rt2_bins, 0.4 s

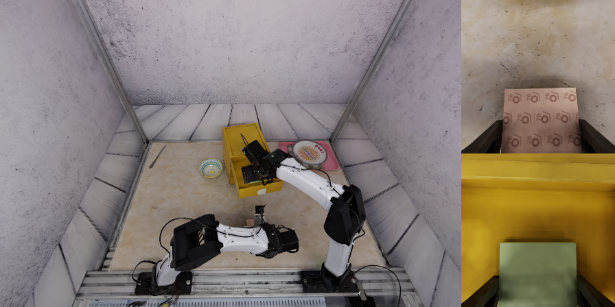R 377 -51 173, 46 8 -89, 21 -98 3, 75. L 186 -52 51, 63 6 -77, 7 -100 -2, 74. Camera -124 61 884, 66 -1 -75, -1 -100 0

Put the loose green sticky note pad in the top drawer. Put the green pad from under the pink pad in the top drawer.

0 127 127 147 127 130 128 0 128 128 128 128 128 128 108
